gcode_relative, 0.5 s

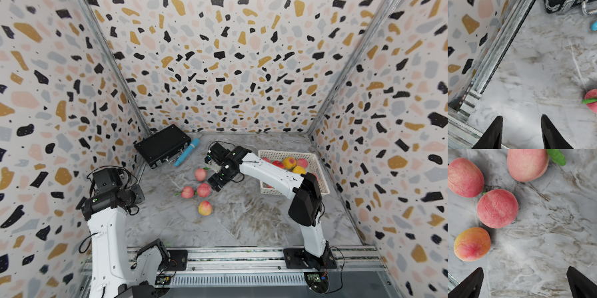R 291 69 131, 11 24 -96, 73 -68 -9, 90. L 199 421 175, 42 24 -87, 51 -86 1, 40. Camera -57 65 790, 64 -2 -77, -1 -100 2

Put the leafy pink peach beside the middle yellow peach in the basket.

T1 G91 G1 X-2.7 Y33.3 Z-3.2 A0.4 B0.0 C-0.6 S90.4
T2 G91 G1 X0.0 Y0.0 Z0.0 A0.0 B0.0 C0.0 S40.1
